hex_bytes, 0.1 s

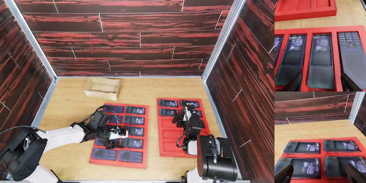R 258 781 480, 2 28 96, 100 6 -4, 89. L -90 816 329, 73 68 -1, -8 7 -99, 65. Camera 879, -1 77 63, 100 1 0

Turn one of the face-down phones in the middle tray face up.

81D7EB7F380A8177FB0007B87FE83F7D37D57D647E
